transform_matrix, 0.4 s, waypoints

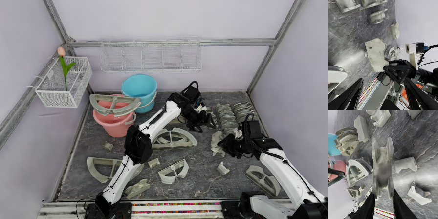R 252 -225 126, 42 41 -81, -43 -70 -57, 32. L 319 -155 180, -27 -73 -63, -19 -60 77, 79. Camera -122 62 864, 64 -1 -77, -1 -100 0
right matrix: 0.799 -0.428 0.422 0.252 -0.589 -0.697 0.408 -0.225 0.120 -0.575 -0.810 0.126; gripper: 0.032
left matrix: 0.945 -0.194 -0.265 0.319 -0.328 -0.602 -0.728 -0.155 -0.019 0.775 -0.632 0.180; gripper: 0.079

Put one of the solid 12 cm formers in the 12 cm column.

right matrix: 0.626 -0.650 0.431 0.293 -0.764 -0.623 0.171 -0.275 0.157 -0.436 -0.886 0.148; gripper: 0.000
left matrix: 0.839 -0.496 -0.224 0.318 -0.501 -0.546 -0.671 -0.159 0.211 0.676 -0.707 0.148; gripper: 0.080
